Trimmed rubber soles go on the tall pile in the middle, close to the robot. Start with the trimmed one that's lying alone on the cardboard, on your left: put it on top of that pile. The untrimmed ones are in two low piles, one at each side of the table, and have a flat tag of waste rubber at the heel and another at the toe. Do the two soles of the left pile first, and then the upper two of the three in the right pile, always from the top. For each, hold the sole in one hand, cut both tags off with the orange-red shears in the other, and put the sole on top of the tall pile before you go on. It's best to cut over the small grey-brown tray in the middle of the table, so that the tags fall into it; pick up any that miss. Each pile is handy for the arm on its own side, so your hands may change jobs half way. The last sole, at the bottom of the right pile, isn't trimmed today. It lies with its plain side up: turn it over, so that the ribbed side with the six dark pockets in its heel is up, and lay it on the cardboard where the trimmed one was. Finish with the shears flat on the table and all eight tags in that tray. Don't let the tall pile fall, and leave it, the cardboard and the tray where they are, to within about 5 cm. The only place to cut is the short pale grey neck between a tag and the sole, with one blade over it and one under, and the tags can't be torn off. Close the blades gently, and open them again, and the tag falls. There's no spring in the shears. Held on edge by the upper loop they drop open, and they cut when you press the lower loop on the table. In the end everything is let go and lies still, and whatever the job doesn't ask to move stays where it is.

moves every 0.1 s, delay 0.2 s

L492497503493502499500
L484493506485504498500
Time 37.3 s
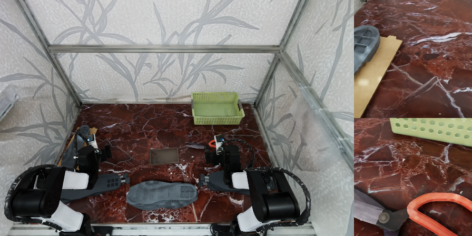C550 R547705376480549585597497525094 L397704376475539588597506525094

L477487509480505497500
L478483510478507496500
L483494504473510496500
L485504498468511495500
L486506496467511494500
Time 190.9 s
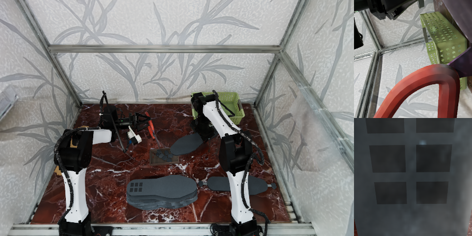C550 R530695383500600498557498418066 L463685400598507516490597521057

R505496497501425499490 L503502496
R505496497501421499490 L503501496
R505496497501420498490 L503501496
R506496496501419498490 L503501497
R506496496501418498490 L502501498
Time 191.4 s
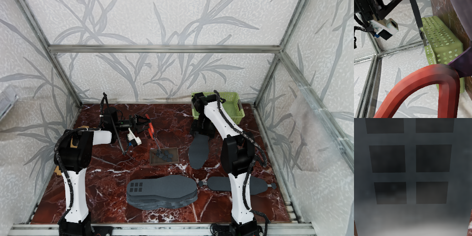C550 R530694383500600498599499485066 L463686399599507515490597522057

R506496496501418498490 L502500498
R505496497501418498490 L502500499
R505495497501418498490 L502500499
R506496497501418498490
R498501496501433499490
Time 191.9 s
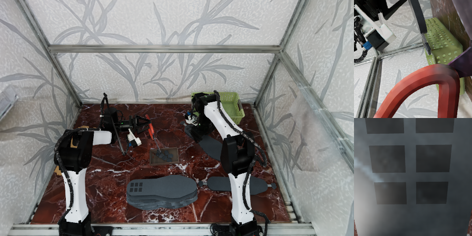C550 R528694383500600498568501573066 L463687398599507514490597523057

R491507495501447500490
R485512494501459501490
R480515494501465501490
R477514494501469502490
R479512495501474502490
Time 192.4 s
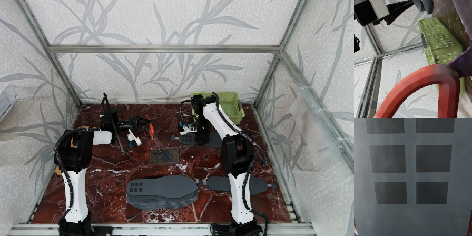C550 R525697382500600498505501600066 L464687398599507514490597523057

R483512495500479502490
R489510496499485502490
R491511495498488501490
R491512494498489501490
R490514493497489501490
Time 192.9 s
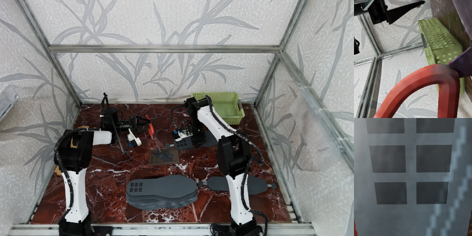C550 R518700381498600501478498597065 L464687398599507514490597523057

R490515492497489501490
R490515492496489501490
R491516492496489501490
R493514493496492500490
R495512493497494500490
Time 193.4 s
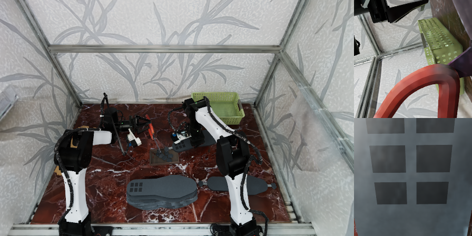C550 R515701381497600501467498594065 L464687398599507515490597523057

R496510493497496500490
R497509494497497500490
R498508493497497500490
R498508493497497500490
R498508494497498500490
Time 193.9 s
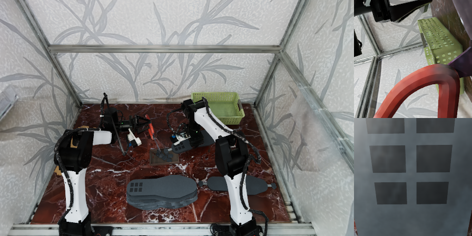C550 R515702381497600501464498593065 L463687398599507515490597522057

R498505496
R499503498
hold
hold
hold
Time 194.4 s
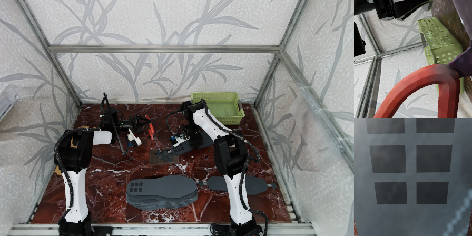C550 R514704379497600499462500593065 L463687398599507515490597522057

hold
R488500502
R475500504
R465498510
R465494513
R479492510
R490493508499504500490 L499502501498501499490
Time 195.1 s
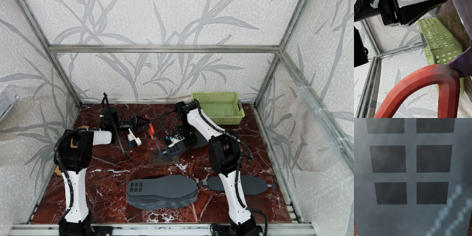C550 R504706382497600499459499591065 L463687398599507515490597522057

R494494507499504499490 L499504502495501498490
R496496506499503499490 L498508504491501496490
R500497503499503499490 L499512506489501495490
R502499501500503499490 L499516506488502495490
R501501502500503500490 L499517505488502495490
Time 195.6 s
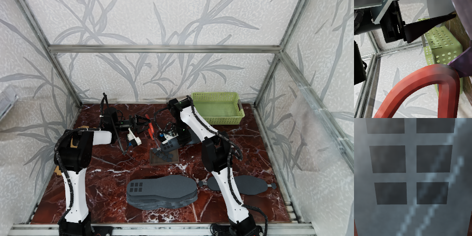C550 R500705385496600498459500591065 L463687399599506515491598517057

R501502503501503500490 L499517506489502495490
R501502505502503500490 L499514506492501496490
R501503506502503500490 L499514506494501497490
R501502507503503499490 L499512505496500499490
R501501508503503499490 L499511505497500499490
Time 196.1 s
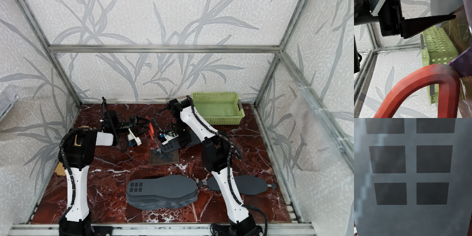C550 R500706383497600495459503591065 L463690399599502514497600507057

R501502508503503499490 L499512505
R501502508503503499490 L499512505
R501502508503503499490 L499512505
R501503507503503499490 L499513505
R501503507503503499490 L500513505
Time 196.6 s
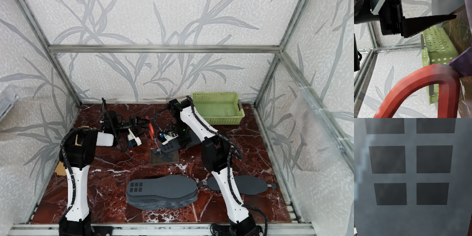C550 R500706383497600495460503591065 L463690399599502514497600507057

R501502506503502500490 L500512503
R501501503 L500509501
L499508500
R500498501 L500507500
L500507500
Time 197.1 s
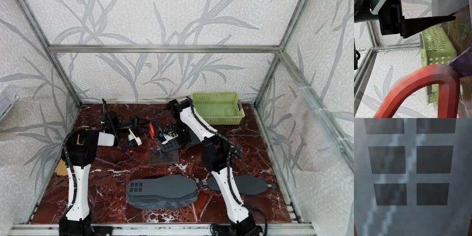C550 R500707384497600497462501592065 L463692400599501513498600506057

L500507500
R500498501 L500507500
R500498500 L499506500
R500497500 L500506500
R500497500 L500506500
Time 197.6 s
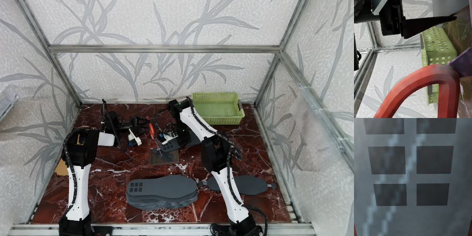C550 R500708384497600497462501592065 L463692400599501513498600507057

R500496501 L500506500
R500495500 L500506500
R500495500 L499506500
R500495500 L500506500
R500495501 L500505500
R500495501 L500505500
R500495500 L499505500
R500496500 L500505500
R500496500 L500504500
R500496498 L499498499
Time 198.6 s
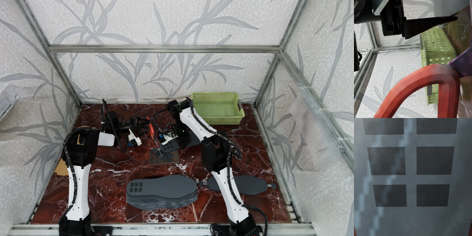C550 R499708385498600499462500593065 L463694401599502513498600503057

R502498494497498500490 L499482500508500499490
R502499493496498500490 L499482501507500500490
R502499493496498500490 L499482501507500500490
R501499495497499500490 L499483501507500500490
R500499497 L499483501506500499490
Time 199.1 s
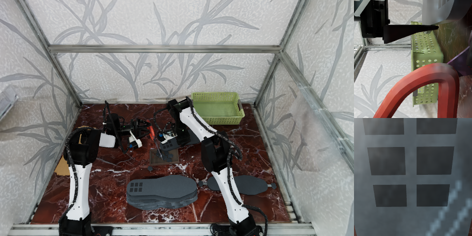C550 R499707385498600500463499593065 L463698400599503513497600499057

L499484501506500499490
L499484501506500499490
L499484501506500499490
L500485501506500499490
L500486500505501499490
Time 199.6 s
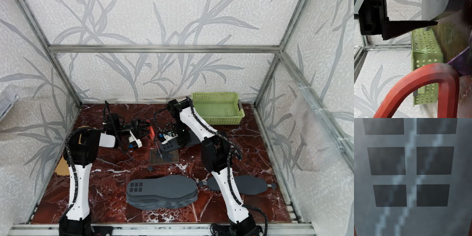C550 R500707385497600499462500592065 L463698400599503514497600499057

L501490500504501499490
L501494499
L502497499
L502499499
L502499498
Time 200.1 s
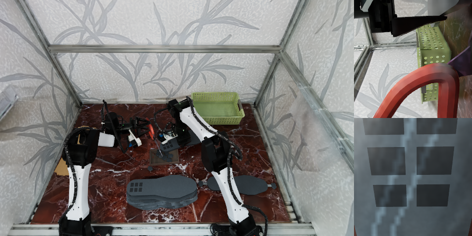C550 R500707385497600498462500592065 L462694401599502514498600504057

L502500499
R507489495 L501500499
R515478490 L501500499
R520471486500501499490
R523457473500502499490 L501477499498500502490
R522451461499503499490 L501454499497499503490
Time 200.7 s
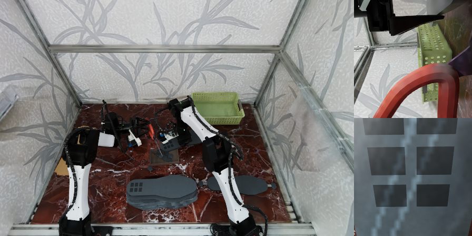C550 R501704384497600499462500593065 L462694401599502514498600504057

R521449450498503498490 L499433500495497505490
R519448447498504497490 L498425501493495506490
R506464448497506497490 L493446505488493507490
R494480450496507496490 L490472506483491509490
R485494451495507495490 L488495507478490510490
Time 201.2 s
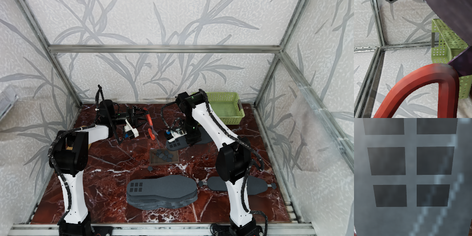C550 R510679370494600503466495594065 L462666400599505515494600505057

R488502466496506495490 L488511506480491508490
R487504470498508495490 L485514505481491508490
R483504470499510496490 L484511504483491508490
R479504466500511496490 L482504505484491508490
R481503472501508497490 L485500503489493507490
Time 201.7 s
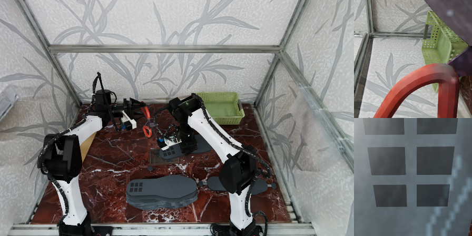C550 R503677356496600499470500595065 L460664401596516521487598485057

R481503474501509497490 L485500502489493507490
R480504474501511496490 L485502501487494507490
R477504470501512496490 L483502501486493507490
R481504474501509496490 L485502501488494506490
R481504474501509497490 L485507500487494506490
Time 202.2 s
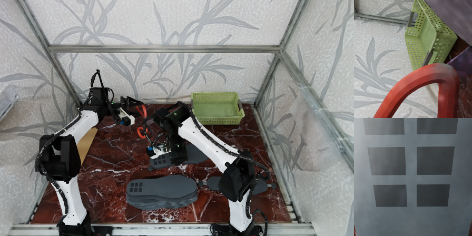C550 R494676344498600499478501597065 L455663403593527526481594470057

R481504474502511497490 L485508500485494507490
R477503470502511496490 L484507501484493507490
R481503475502509497490 L486509501486495505490
R480503475502509497490 L484518500484494506490
R478505475502511496490 L484524500481494506490
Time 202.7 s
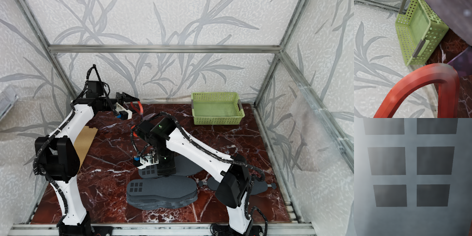C550 R483676331499600500485500599065 L450658404588537531477588459057

R473505472502512496490 L482525502479493507490
R477508477501509496490 L485525502482495506490
R485524483500508493490 L481530500479493508490
R490536488499508491490 L478534498476492510490
R494540494500506492490 L473538498473490512490
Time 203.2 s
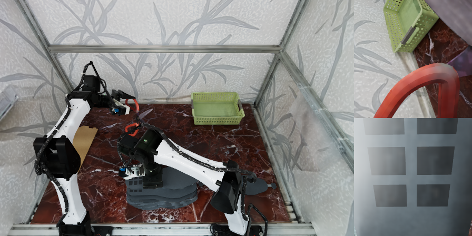C550 R475674321498600501492499600065 L445659405582547532475581447057

R495541497500504493490 L470542496472489514490
R496531499501502495521 L468549491470489515490
R495521502502502497521 L468553488469489516490
R499502503503506499519 L470554486470490516490
R504487503503510501500 L472553484472491515490
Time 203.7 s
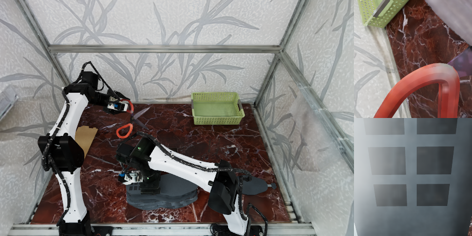C550 R474682319503600499498501600084 L435665407568567530471562427057

R507475503504512503500 L475550483474493513490
R520476507504516503500 L474550482475493513490
R534483511503520501500 L473550483475492514490
R537495513501520498500 L476547483477493512490
R540505514500520496500 L477552482477493513490
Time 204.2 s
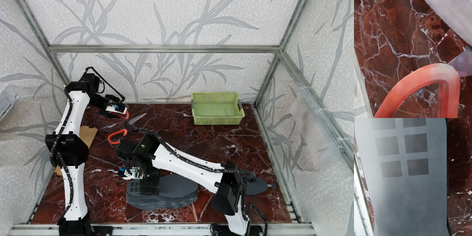C550 R477674320497600502511499599085 L427676405552582522470542414057

R539510513499520495500 L477557480476494513490
R536510512500519495500 L479557481477494512490
R533507513501518497500 L483565479476495511490
R532507512501518498500 L486569478476496511490
R534509513500518497500 L488571478477497511490
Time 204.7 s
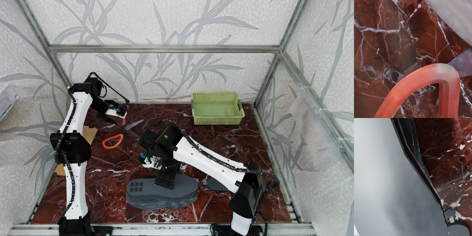C550 R492674325500600500533500595085 L421686404539591514472527408057

R524508510501514498500 L491559482481498508490
R526509510501515498500 L493557482484499506490
R532511510500517497500 L496555482485499505490
R533511511500517497500 L497551481486500505490
R535511511500519498500 L498546484488501504490
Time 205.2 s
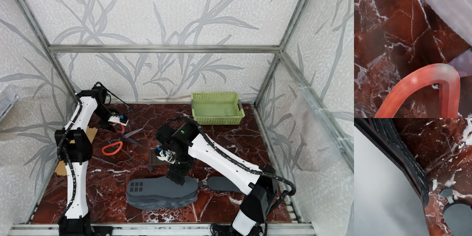C550 R506674329501600499553500585085 L416704402530595503475511404057

R536513509500520498500 L500547484489501503490
R532514508500518498500 L501545482488502502490
R533514508500518498500 L502538480488502501490
R535516508500519498500 L502529481488502501490
R531516507500517498500 L502525480488502501490
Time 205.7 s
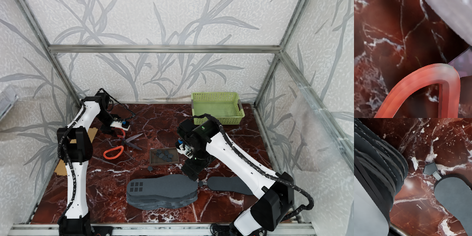C550 R520675332501600498570500571085 L416712403527596503476510403057

R532517505500518498500 L502524479488502501516
R533518505501519498500 L502524478487502501516
R530518505500517498500 L502524478487502501515
R529517504500516498500 L502508479488502501500
R528517505501515499500 L500490482490502501500
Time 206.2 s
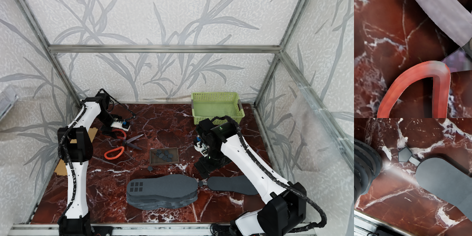C550 R536679334501600498587500549085 L416714402527596502476509403072

R531519504500517499500 L499467489494501501500
R534520503500519499500 L498467494
R533520504500518499500 L498482491497501501500
R530520503500516499500 L499501486494501501500
R519515503500510499500 L499504489494501500500
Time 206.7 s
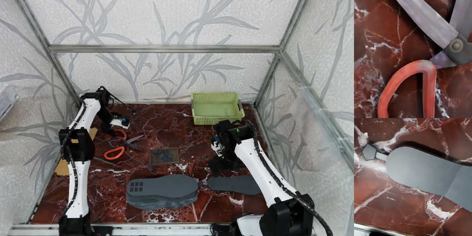C550 R548682334501600498595500530085 L416707401527596498476505403072

R515514503500508499500 L499503492496501500500
R513514503500508499500 L499502494
R515515502499508499500 L499502496
R513514501499507499500 L499502498
R511512501499506499500 L499502498
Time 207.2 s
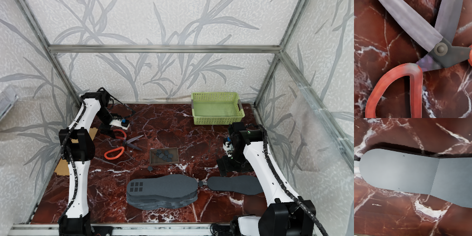C550 R557686335500600499599500514085 L416707398527596494476501403072

R510512501499505499500 L499502499
R510512501499505499500
R510512500499505499500
R508512500498504499500
R505511500
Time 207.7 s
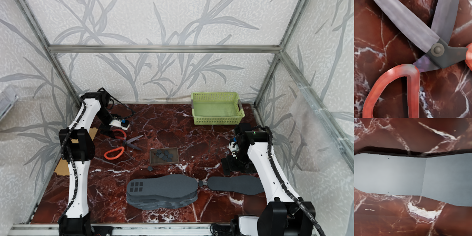C550 R561687335500600500600500507085 L416707398527596493475500403072

R503510500
R502510500
R502511500
R502510500
R502510500
R501509500
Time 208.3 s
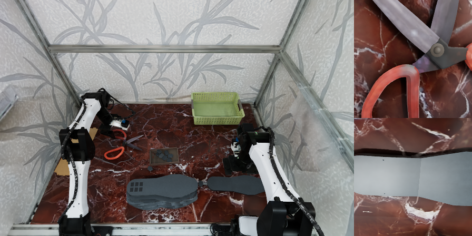C550 R562687335500600500600500504085 L416707398527596493475500403072

R501507500
R501504500
R501502500
hold
hold
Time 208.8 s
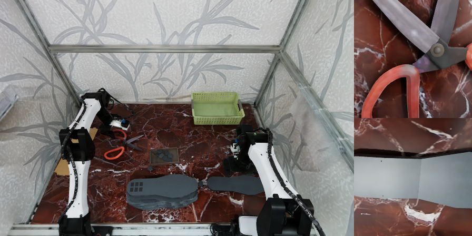C550 R562689335500600499600500504085 L416707398527596493475500403072

hold
hold
hold
R500503499500508500500 L508498494499492502500
R499506499500516501500 L516496488499484503500
R499509500500523501500 L522491485499478504500
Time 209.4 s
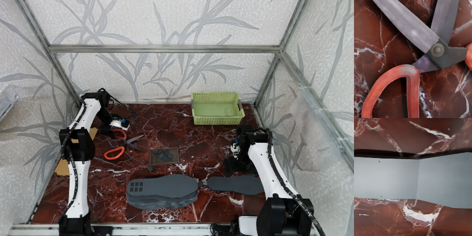C550 R563690335501600498600499503085 L416708397527596492476499403072

R499509502501527501500 L527475493505475506500
R499509503501529501500 L527466500509472506500
R499509503501530501500 L525469498508470506500
R499509503501531501500 L523475495506469506500
R498509503502531501500 L522479494505469506500
